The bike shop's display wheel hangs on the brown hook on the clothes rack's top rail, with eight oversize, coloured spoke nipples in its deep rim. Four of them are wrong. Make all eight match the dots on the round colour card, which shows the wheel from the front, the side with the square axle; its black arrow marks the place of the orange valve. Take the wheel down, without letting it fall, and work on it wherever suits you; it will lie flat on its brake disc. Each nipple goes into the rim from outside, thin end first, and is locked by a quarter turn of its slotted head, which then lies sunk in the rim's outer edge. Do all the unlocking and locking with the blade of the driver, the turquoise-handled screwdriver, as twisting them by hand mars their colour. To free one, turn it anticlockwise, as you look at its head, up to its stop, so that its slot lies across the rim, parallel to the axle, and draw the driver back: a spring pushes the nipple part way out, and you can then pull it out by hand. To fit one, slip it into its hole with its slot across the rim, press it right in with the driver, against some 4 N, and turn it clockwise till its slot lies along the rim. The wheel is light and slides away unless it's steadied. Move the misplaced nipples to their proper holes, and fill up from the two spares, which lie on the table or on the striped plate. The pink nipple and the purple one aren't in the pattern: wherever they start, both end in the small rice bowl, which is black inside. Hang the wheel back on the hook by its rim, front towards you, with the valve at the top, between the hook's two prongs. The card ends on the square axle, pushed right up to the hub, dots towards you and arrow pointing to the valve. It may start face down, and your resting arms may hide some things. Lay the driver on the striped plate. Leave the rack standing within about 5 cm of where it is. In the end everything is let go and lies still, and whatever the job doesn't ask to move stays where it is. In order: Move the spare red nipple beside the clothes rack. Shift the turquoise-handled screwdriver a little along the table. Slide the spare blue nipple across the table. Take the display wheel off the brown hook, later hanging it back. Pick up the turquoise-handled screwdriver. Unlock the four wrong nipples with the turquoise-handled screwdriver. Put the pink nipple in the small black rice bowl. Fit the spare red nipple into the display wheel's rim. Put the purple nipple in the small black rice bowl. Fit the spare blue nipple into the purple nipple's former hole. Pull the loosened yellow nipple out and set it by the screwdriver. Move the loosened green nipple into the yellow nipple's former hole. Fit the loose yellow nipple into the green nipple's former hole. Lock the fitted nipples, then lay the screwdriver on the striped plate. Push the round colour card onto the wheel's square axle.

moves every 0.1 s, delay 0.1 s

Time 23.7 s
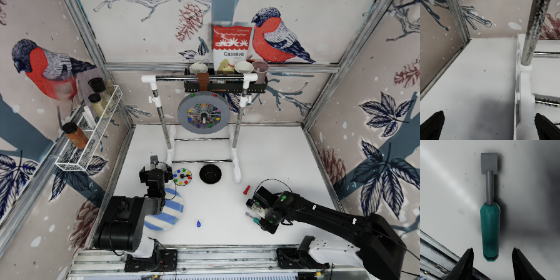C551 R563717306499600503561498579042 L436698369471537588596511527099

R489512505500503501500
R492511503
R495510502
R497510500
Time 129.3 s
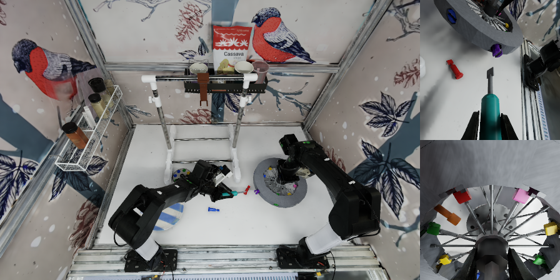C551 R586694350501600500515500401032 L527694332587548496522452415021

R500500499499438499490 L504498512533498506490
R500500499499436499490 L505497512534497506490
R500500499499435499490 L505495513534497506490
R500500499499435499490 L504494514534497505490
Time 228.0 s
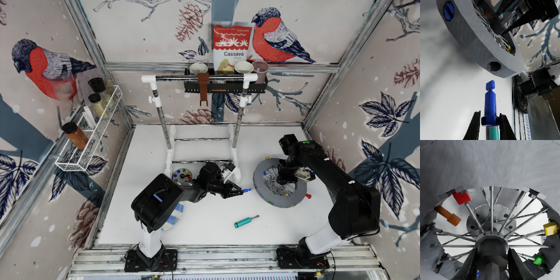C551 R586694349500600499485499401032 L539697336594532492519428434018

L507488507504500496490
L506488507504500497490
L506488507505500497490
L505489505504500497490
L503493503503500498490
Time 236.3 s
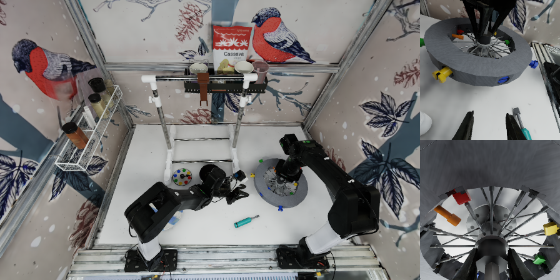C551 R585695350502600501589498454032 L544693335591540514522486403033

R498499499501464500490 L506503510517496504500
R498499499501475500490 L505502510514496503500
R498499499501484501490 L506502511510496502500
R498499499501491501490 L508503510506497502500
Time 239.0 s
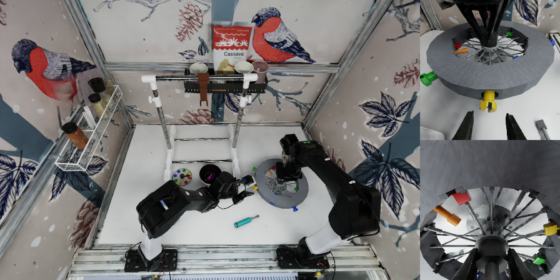C551 R585694350502600503599498486032 L551697339589539524525503403033

L509496501
L508498500
L506501500
L503502500
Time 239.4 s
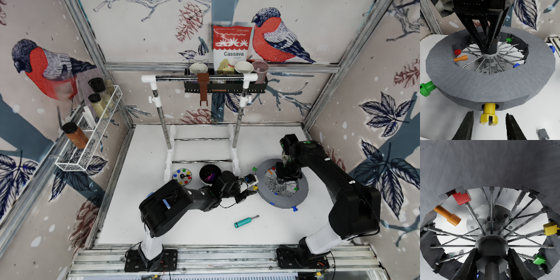C551 R585694350502600503599498486032 L554695339590536524524503403033

L502502500
L500503499
L500503499
L500503499
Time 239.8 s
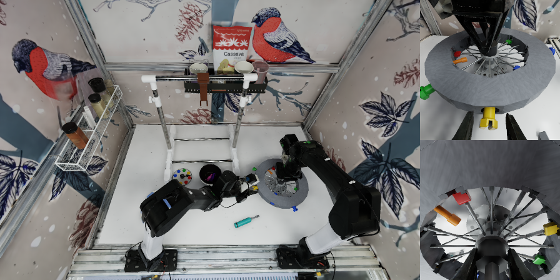C551 R585694350502600503599498486032 L554695339590536524524503403033

L499503499
L499504499
L499503499
L499503499
L500502500
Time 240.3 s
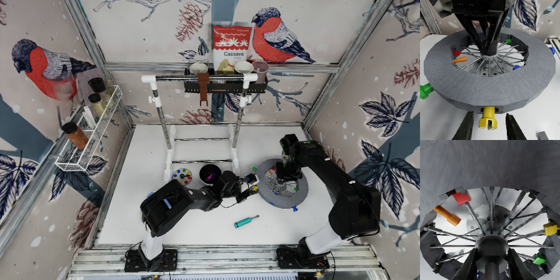C551 R585694350502600503599498486032 L554695339590537524525502403033

L499502500
L499502499
L500501499
L500501500
L500501500500500500467
L500500500500500500467
L500500500500500500481
L500500500500500500481
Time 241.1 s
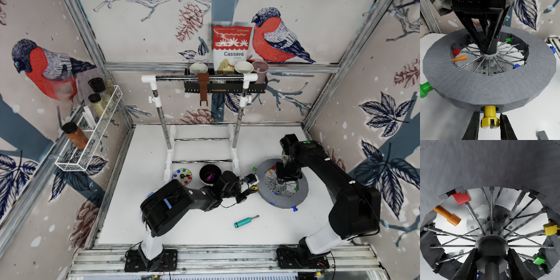C551 R585694350502600503599498486032 L554695339590537524525502403019

L500500500500500500481
L498500499
L496500499
L490501497
L485501496
L480501493
L477500492
L479500494
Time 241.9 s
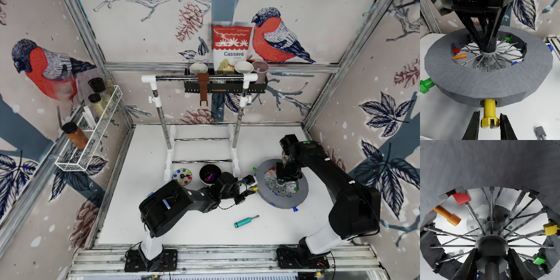C551 R585695350502600502599498486032 L551696338590536523524502403019

L481500495
L484500496
L484499495
L485497496
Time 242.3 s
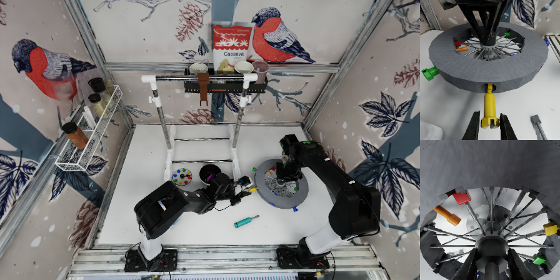C551 R585695350502600502599498486032 L547696337590537523525501403019

L487497496
L487497497
L487497497
L488496497
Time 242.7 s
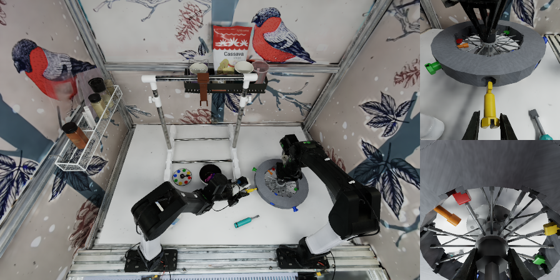C551 R585695350502600502599498486032 L545698336589538523525500403019

L492491498503501499490
L495489498503501498490
L496489498503501498490
L496490498503501498490
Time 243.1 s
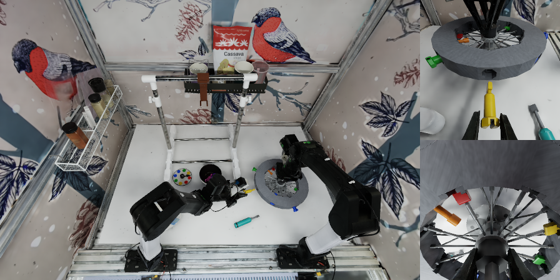C551 R585695350502600502599498486032 L544698336589539523525500403019

L496490498503501498490
L497491499503501498490
L499493500
L500497501
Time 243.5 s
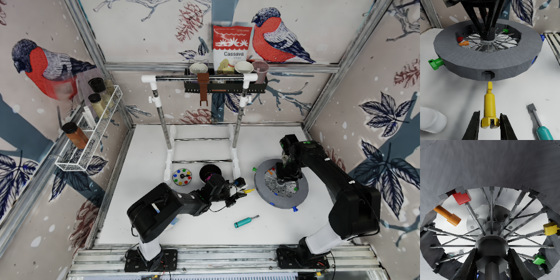C551 R585695350502600503599498486032 L543696335590537523524501403019

hold
hold
hold
hold
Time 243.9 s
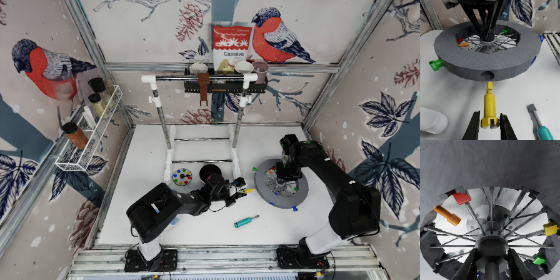C551 R585694350502600503599498486032 L543696335590537523524502403019

hold
hold
L490509492497496500490
L480518484494492500490
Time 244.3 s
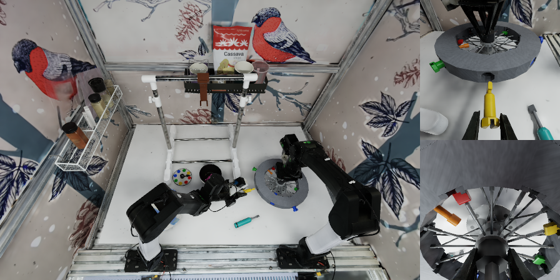C551 R585694350502600503599498486032 L542696335590536523524502403019

L480517484494491500490
R500500500500496500490 L482514486493488499490
R500500500500492500490 L485511486494486497490
R500500500500489500490 L481516483492484497490
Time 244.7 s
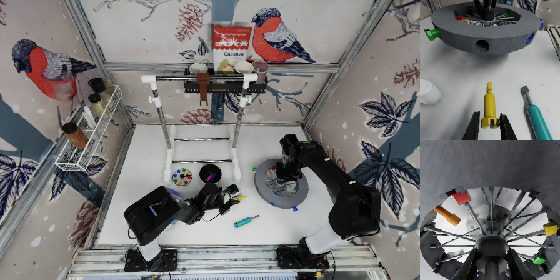C551 R585694350502600503599498487032 L534704328587541527532495405019

R500500500500478499490 L480519484492483497490
R499500500500470499490 L483516490493483496490
R499500500500467499490 L487513494494484496490
R500500500499474499490 L492510500496487497490
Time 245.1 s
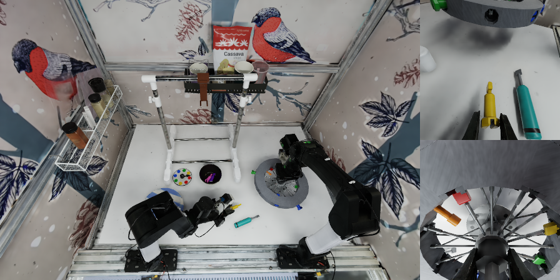C551 R585694350502600504600498509032 L528711320584543533542487410019

R501501500499468499490 L494510502497490497490
R501501499499464499490 L497511504498492498490
R501503498498464499490 L497514502498494499490
R500503498498471499490 L499513502499495500490
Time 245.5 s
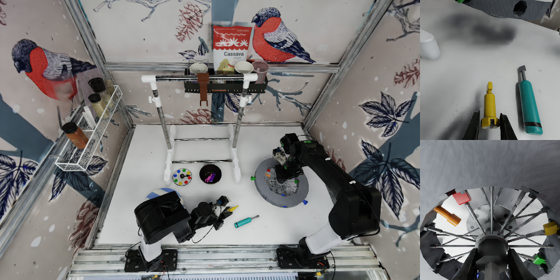C551 R584694350501600505592497538032 L526714320582542538548484414019

R500503498498477499490 L499511502500496499490
R500503498498482499490 L500511502500497500490
R500503497498486499490 L499511502
R500504497498490499490 L500511501
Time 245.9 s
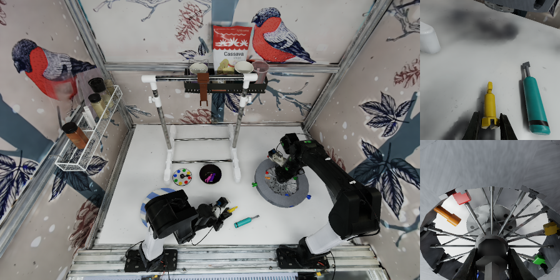C551 R584693350501600506584496555032 L526717320582542539549484414019

R501504497498494500490 L500512501
R501504498498496500490 L500510501
R500503498498497500490 L500507501
R499503497498498500490 L501503502
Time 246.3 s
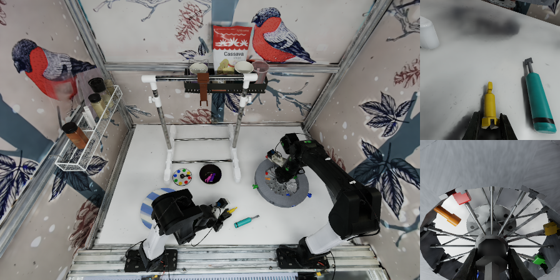C551 R584693350501600506581496558032 L526718320582542539549484414019

R500503498 L500505501
R501503498 L500506501
R500503498 L500506501
R500503498 L500506501
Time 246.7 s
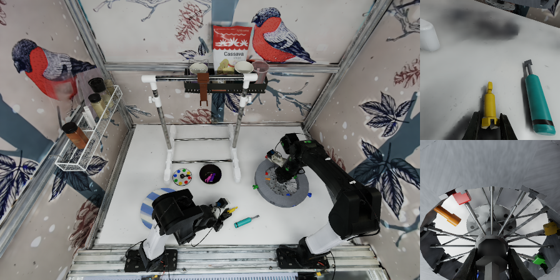C551 R584693350501600506580496559032 L526719320582541539549484414019

R500503498 L500504502
R500503498 L500502502
R499503498 L499502501
R499503498 L499503500
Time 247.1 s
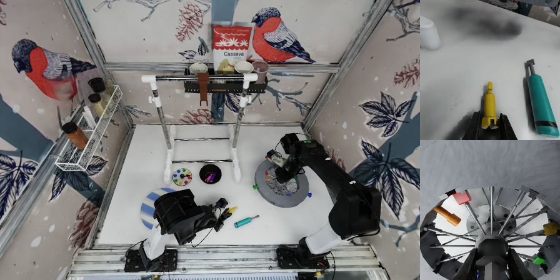C551 R584693350500600505580497559032 L526719320582541541550484415019

R500503499 L499503499
R500502499 L499502499
L499502499
L499502499
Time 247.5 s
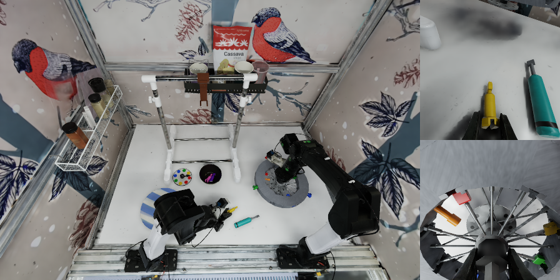C551 R584694350500600504580497559032 L526719320582541541550484415019

L499502499
L499502499
L499502499
L499502499499500500521
L499502499499500500521
L499502499499500501518
L498504500
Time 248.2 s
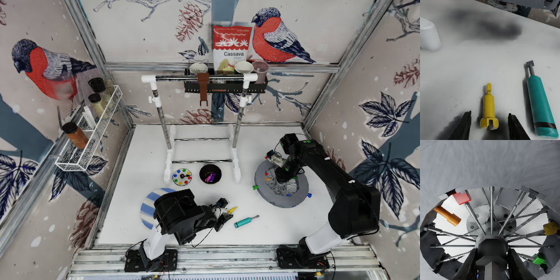C551 R584694350500600504580497559032 L527719320582541541550484415039

L498504500
L498504500
L499498499
L499493499
L501480500500501501500
L503467503501502500500
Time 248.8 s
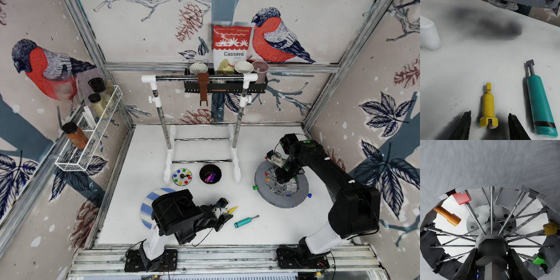C551 R584694349500600504580497559032 L526718320581544540551483415039

L517456514506507499500
L530455523509512499500
L535464528510515501500
L533473523510517502500
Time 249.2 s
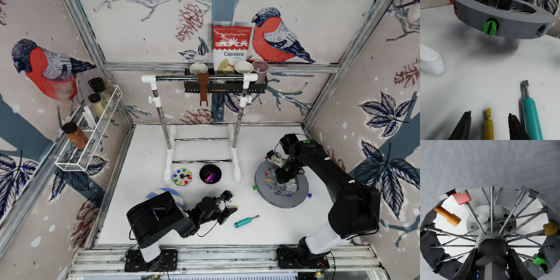C551 R584694349500600504580497559032 L533705328583540538546488412039

L529477516509518502500
L523482510508516501500
L520485507507514501500
L518486506506512500500
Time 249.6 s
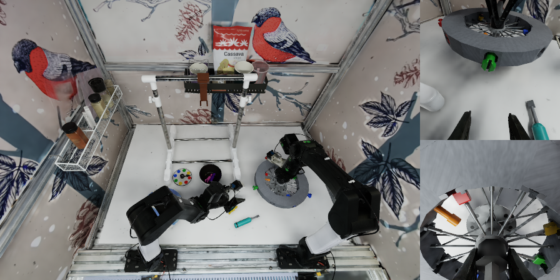C551 R584694349500600504580497559032 L540701333586541530535494407039

L518484507507510499500
L517483508507509497500
L514484507506508497500
L512484507506507497500
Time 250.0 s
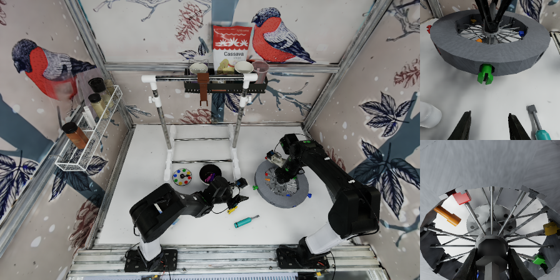C551 R584694349500600504580497559032 L545699335587542525529497404039

L512483507506506497500
L510484505506505496500
L511485505505504496500
L511487504504504496500
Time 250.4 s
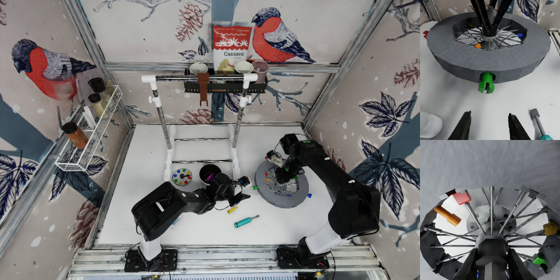C551 R584694349500600504580497559032 L546699336588542523527498404039

L513486505504503495500
L511485503505503495500
L509485502505503495500
L508484502505503495500
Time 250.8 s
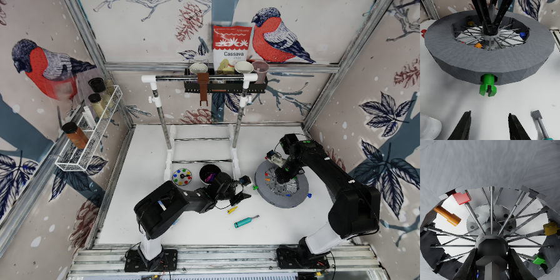C551 R584694349500600504580497559032 L547699337587543523526498404039

L507484503505503495500
L507483503505503495500
L507483503505503495500
L507485501504503495500
L505488501504502496500
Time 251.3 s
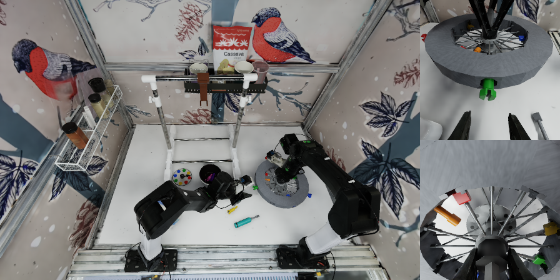C551 R584694349500600504580497559032 L549697338588541522525499403039

L503492500503501497500
L502494501
L501496501
L500498501
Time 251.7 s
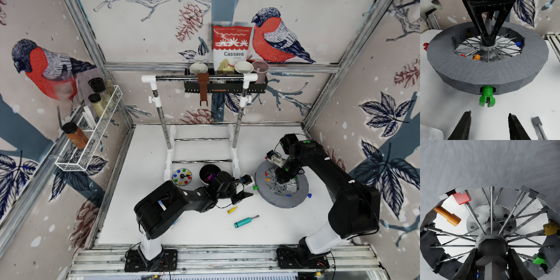C551 R584694349500600504580497559032 L549696338590538522524501403039

hold
hold
hold
L504500502
L507500504501500500500
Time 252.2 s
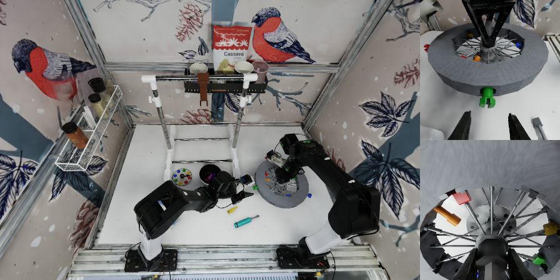C551 R584694349500600504580497559032 L549695338590538523524501403039

L506501504
L505505503500499501493
L505507502499499501493
L508506503500499501495
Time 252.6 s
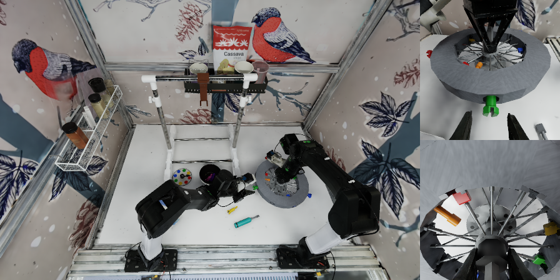C551 R584694349500600504580497559032 L551694339590536523524502403033

L507505503
L505504503
L504505503
L503505503
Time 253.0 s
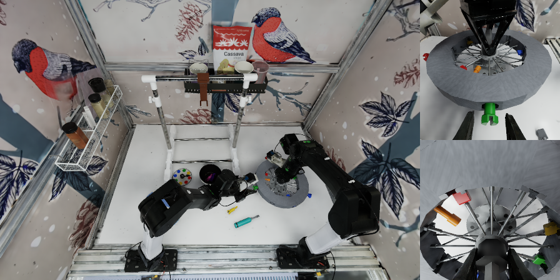C551 R584694349500600504580497559032 L554693340591536522523503403032

L502507502499498502500
L500507502499498502500
L499508502498498502500
L499508502498498502500
L499508502498498502500
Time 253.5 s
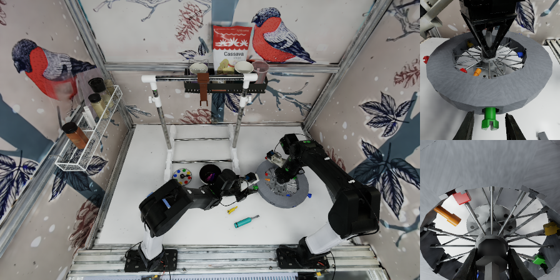C551 R584694349500600504580497559032 L554693340591535522523503403032

L499507502499498502500
L499505501
L499503500
L500502499
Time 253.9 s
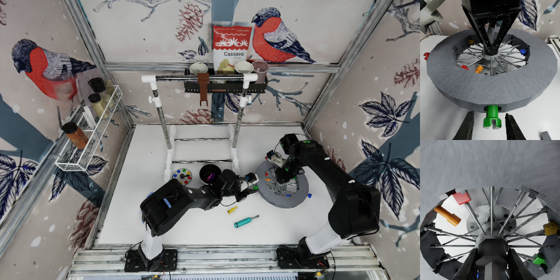C551 R584694349500600504580497559032 L554695341590536524524503403032

L500502499
L500502499
hold
hold
